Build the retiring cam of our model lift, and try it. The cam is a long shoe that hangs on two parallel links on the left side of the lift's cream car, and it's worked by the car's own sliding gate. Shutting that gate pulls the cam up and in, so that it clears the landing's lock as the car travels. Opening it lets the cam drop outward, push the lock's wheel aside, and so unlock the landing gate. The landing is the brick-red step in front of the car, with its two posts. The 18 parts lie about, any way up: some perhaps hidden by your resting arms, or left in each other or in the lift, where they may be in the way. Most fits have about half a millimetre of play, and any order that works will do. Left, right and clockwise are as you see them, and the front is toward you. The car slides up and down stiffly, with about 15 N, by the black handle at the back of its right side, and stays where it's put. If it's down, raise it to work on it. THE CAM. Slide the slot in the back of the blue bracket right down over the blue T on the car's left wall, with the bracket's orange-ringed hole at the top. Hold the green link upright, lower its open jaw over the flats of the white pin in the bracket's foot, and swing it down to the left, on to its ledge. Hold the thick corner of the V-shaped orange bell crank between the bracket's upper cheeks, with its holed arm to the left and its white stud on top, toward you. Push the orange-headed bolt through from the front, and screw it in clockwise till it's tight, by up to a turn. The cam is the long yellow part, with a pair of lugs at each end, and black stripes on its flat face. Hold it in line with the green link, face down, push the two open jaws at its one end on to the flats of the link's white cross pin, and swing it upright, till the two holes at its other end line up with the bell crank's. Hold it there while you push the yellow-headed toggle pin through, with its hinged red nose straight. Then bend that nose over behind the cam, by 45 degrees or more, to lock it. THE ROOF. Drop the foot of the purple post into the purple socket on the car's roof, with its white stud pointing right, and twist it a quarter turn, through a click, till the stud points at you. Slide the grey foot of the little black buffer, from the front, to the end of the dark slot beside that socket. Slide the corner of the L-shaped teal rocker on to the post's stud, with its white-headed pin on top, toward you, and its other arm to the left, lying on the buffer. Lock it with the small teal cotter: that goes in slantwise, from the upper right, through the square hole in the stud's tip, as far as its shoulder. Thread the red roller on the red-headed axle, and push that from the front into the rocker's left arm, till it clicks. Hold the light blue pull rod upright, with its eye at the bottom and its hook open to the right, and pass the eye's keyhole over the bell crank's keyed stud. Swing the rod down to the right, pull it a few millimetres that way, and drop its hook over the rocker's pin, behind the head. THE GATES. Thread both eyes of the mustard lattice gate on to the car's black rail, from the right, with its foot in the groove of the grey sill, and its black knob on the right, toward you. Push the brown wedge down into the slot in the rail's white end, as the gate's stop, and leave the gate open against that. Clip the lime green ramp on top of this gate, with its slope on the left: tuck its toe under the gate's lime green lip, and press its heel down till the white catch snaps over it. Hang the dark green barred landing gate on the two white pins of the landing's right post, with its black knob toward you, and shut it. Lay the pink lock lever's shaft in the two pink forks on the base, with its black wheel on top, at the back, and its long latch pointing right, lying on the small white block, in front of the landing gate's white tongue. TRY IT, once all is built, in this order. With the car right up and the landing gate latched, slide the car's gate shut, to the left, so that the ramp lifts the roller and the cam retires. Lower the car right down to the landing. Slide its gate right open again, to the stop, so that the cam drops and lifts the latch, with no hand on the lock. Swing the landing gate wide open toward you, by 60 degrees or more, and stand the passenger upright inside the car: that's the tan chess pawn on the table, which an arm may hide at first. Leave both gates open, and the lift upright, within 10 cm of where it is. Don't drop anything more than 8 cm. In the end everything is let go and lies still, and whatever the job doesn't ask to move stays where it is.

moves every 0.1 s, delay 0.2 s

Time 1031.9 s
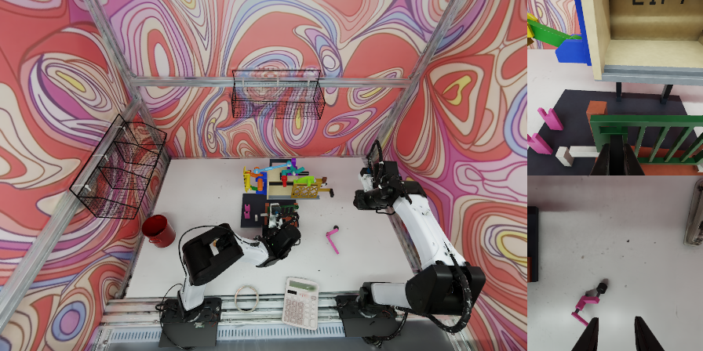C551 R592675360495591541600504502029 L510698363492527596600501508009

L498518499
L499515499
L499510499
L499508499
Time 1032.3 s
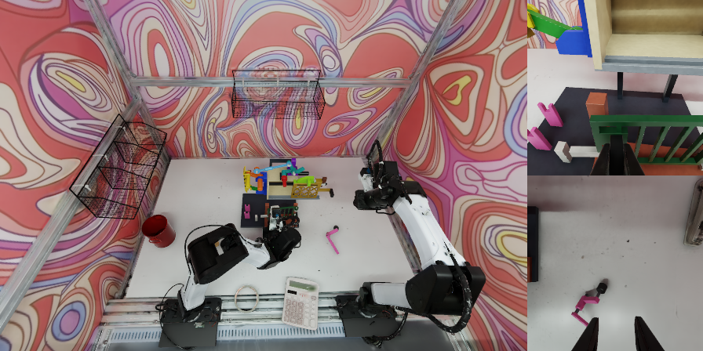C551 R592675360495591541600504502029 L510701363490525596600502510009

L499508499
L499508499
L499507499
L499504499
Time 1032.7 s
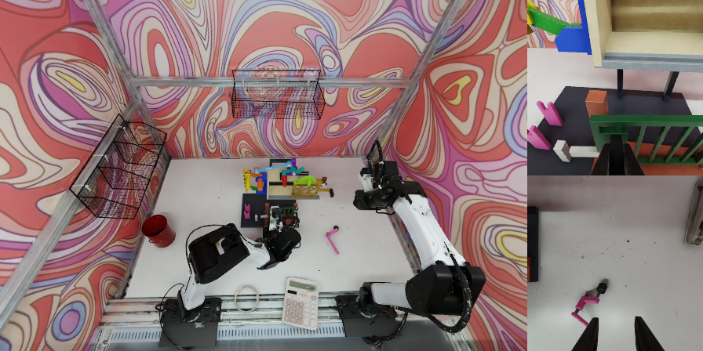C551 R592675360495591541600504502029 L510702363491525596600501509009

L499504500
L499503499
L499503500
L499503499
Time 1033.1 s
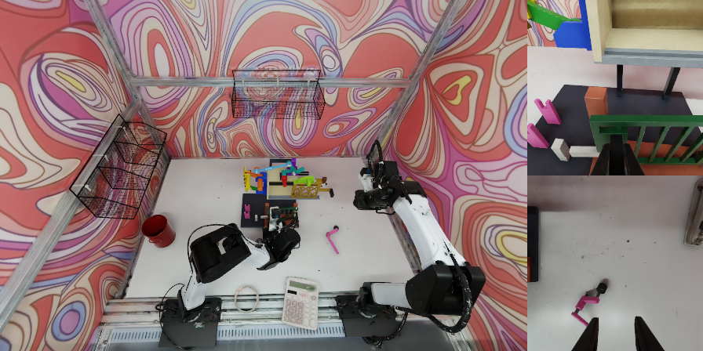C551 R592675360495591541600504502029 L510702363491525596600500509009

L499503500
L499502499
L499502500
L499502500
